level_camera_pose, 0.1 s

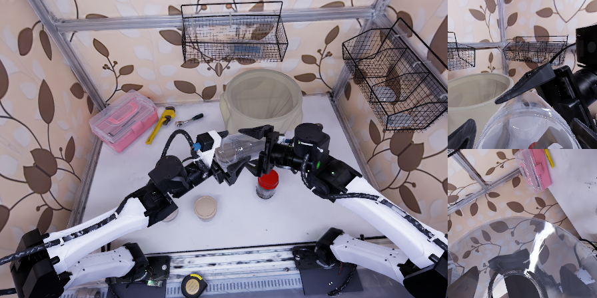R 42 545 378, -88 22 43, -5 85 -52, 80. L 19 517 356, 81 -10 57, 57 0 -82, 92. Camera 871, -2 83 56, 100 2 0
R511636344412522543495585448080 L505629339581490557557500418092

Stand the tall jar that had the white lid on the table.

R511636344412521543495585448040 L505629339581490557557500418089
